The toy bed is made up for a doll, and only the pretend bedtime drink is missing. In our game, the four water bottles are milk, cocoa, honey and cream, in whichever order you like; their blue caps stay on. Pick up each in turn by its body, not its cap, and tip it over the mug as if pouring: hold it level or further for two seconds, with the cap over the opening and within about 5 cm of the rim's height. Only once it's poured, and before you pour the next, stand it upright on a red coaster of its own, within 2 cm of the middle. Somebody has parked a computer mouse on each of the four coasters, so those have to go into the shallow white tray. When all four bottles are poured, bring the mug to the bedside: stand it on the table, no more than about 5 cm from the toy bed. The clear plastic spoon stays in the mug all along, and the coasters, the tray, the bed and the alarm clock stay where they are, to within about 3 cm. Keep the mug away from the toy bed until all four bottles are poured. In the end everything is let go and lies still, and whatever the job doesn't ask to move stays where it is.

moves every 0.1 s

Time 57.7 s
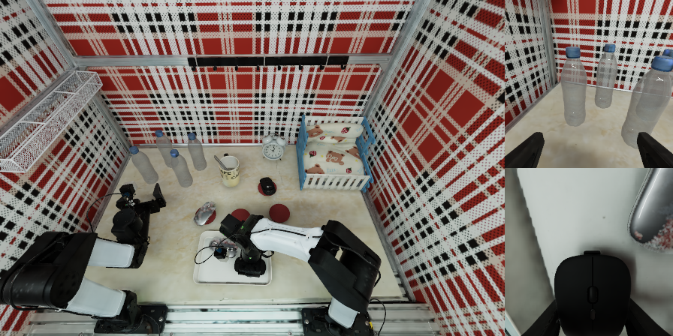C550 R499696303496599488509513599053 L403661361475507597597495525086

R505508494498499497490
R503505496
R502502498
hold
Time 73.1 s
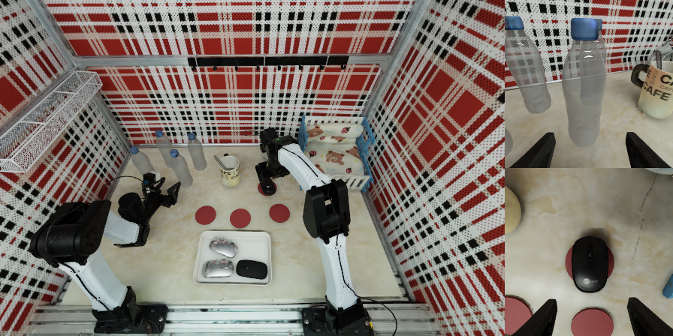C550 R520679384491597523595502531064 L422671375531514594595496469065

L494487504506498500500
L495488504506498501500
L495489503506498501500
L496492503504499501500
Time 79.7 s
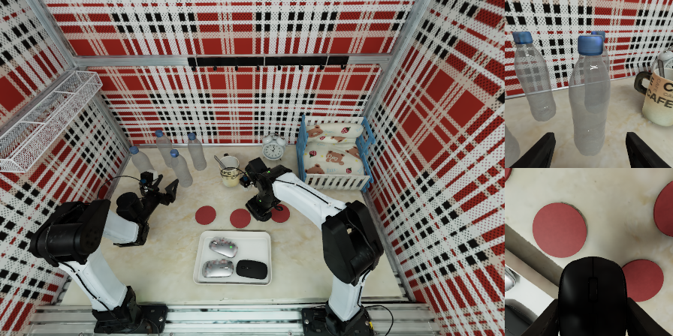C550 R509679347485598512575503567054 L421668376530509595595499470065

R463485438514477511490
R466499445513479511490
R469507455512482511490
R478513476509489510490
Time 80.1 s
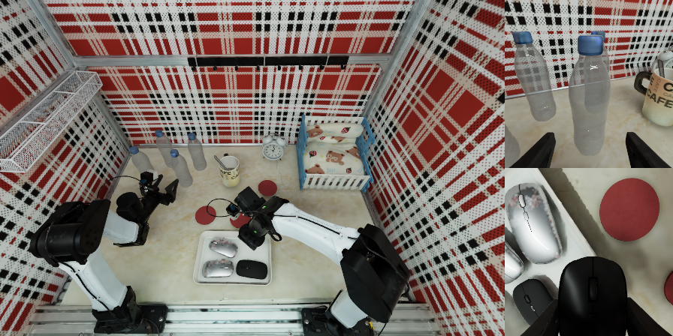C550 R500684324478597513555502583054 L421668376530509595595499470065

R485517490507494509490
R490514499506497508490
R491513502505498507490
R491511502504499505490
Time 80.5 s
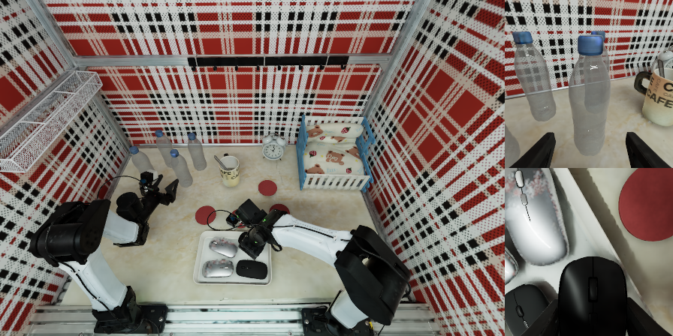C550 R500691321475596514553501585054 L421668376530509595595499470065

R492511501503499504490
R494509500502499504490
R495506499502499504490
R497504498502499503490
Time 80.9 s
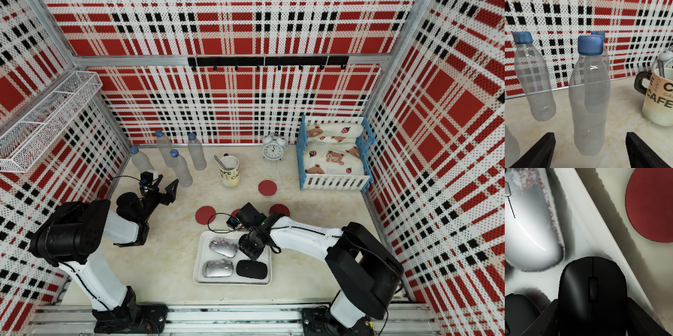C550 R500696321476596514553501585054 L421668376530509595595499470065

R499504497501500502490
R502505495499501500490
R506505493498501498490
R505503494
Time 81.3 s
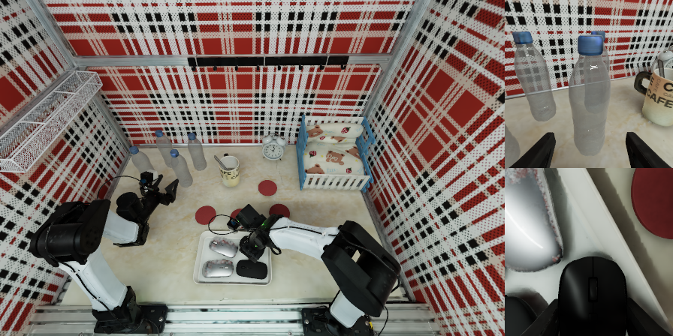C550 R500698321477596512553502585054 L421668376530509595595499470065

R504500494
R504500494
R504500494
R504500494
R504500495
R504500495
R504500495
R503500495
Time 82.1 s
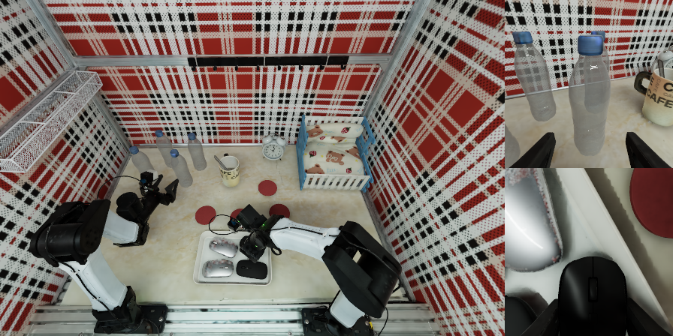C550 R500698321476596513553502585054 L421668376530509595595499470065

R502500496
R502500496
R501500497
R501500497
R501500498500500500514
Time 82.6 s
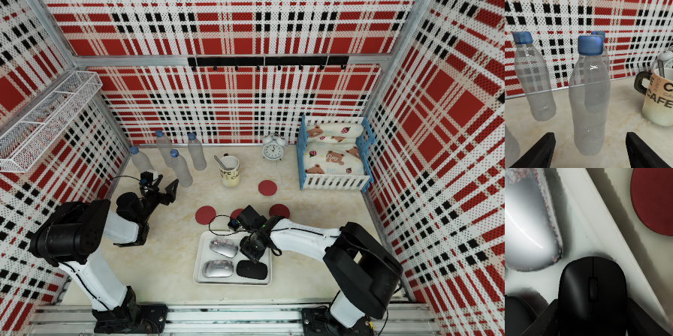C550 R501698320477596513553501584054 L421668376530509595595499470065

R501500498499500500512
R501500498499500500511
R496496504
R492495507503500503500
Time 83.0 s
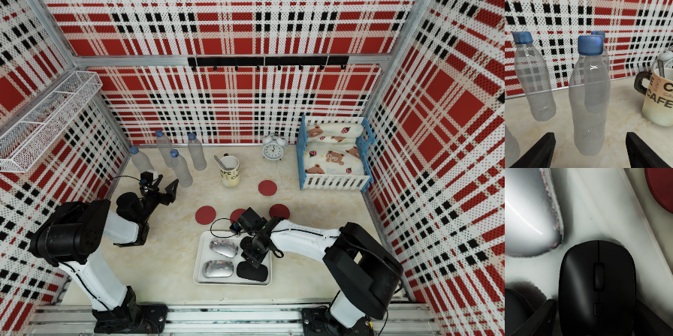C550 R503699318480598510553502585065 L421668376530509595595499470065

R492494507503500503500
R495493504502500502500
R499491502500500500500
R500484500
R501476499
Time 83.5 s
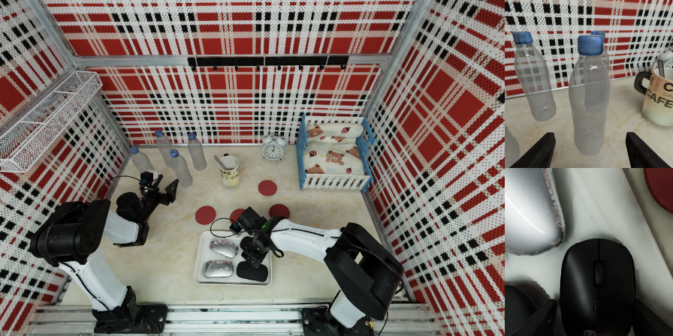C550 R503698317481598509553502585065 L421668376530509595595499470065

R503469498499500499500
R505466495497500497500
R505459495498498499500
R505454495499496500500
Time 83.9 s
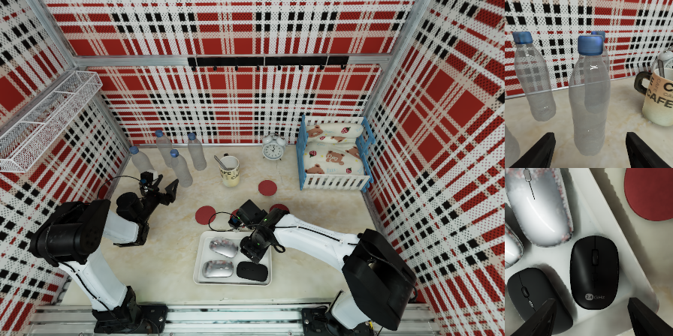C550 R503687317480598510553502585065 L421668376530509595595499470065

R523456487499493501500
R541461480498491502500
R565475469496491500500
R581490461495490498500
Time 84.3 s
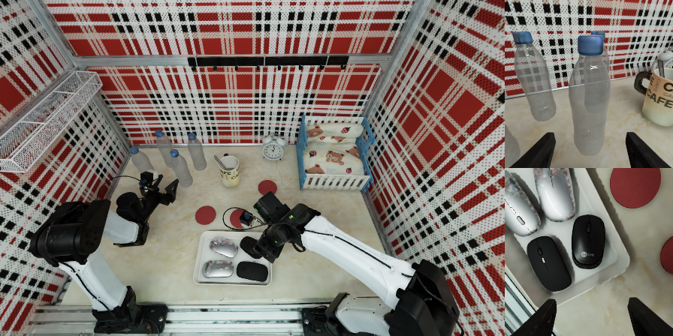C550 R515673314475596511549503587065 L421668376530509595595499470065

R584502454494489497500
R582505452494488497500
R570504460497494498500
R561504468498499498500
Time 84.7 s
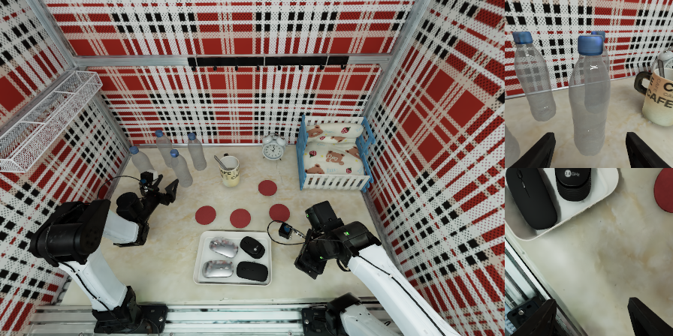C550 R542672304477596513551501586065 L421668376530509595595499470065

R541504477499501499500
R527505484498501500500
R510505488497497501500
R502504491496496501500
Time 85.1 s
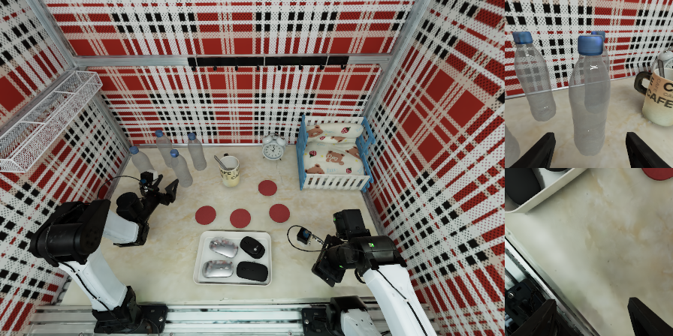C550 R552672301479596517556498583065 L421668376530509595595499470065

R499504493496496501500
R498504495497498501500
R498504495497498501500
R498504496497499501500
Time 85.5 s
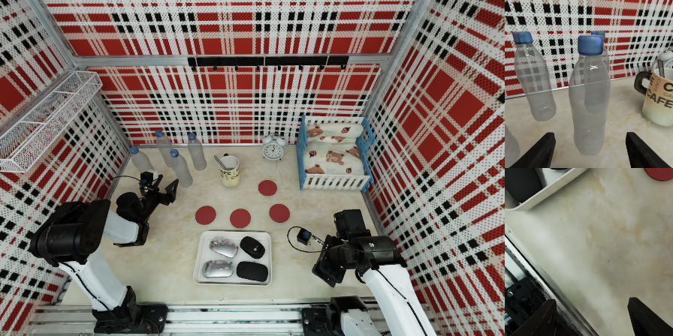C550 R552672300478596516554498584065 L421668376530509595595499470065

R498504496497499501500
R499503497
R499502498
hold
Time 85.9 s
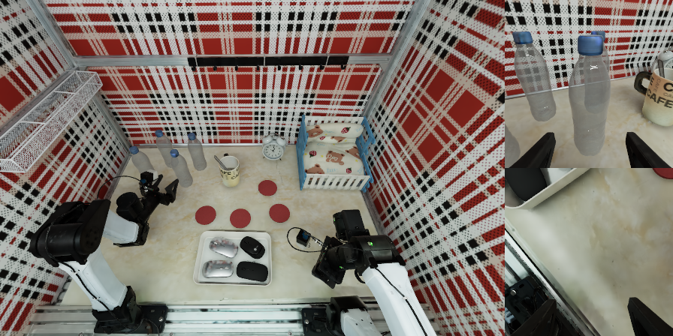C550 R552673300477596514553501585065 L421668376530509595595499470065

hold
hold
L500501503500499500521
L499503505499498499521
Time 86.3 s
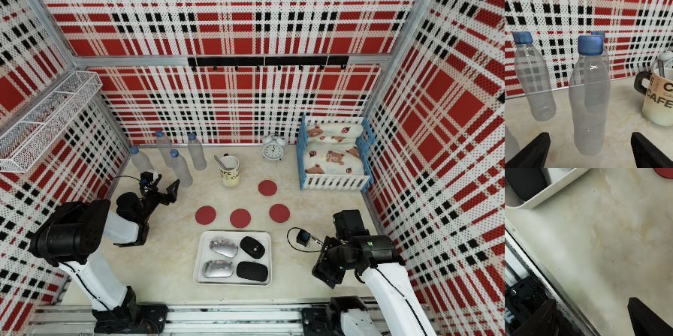C550 R552673299477596513553501585065 L421668376530509595595499470080

L503507518498498499511
L507511531498498500500
L513514544
L519519546497500499500
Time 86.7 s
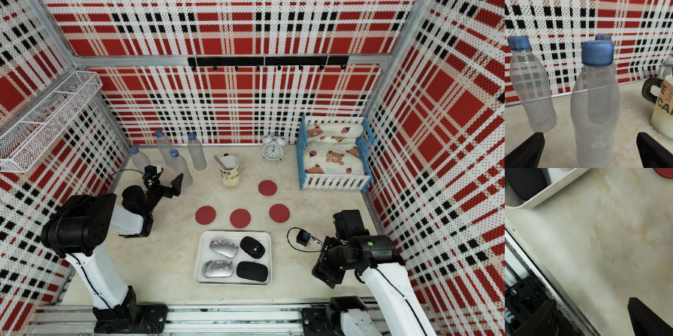C550 R552673299477596513553501585065 L423668386529507595596500471085

L517518537497501499500
L512516528497500499500
L508513518497500499500
L507511514
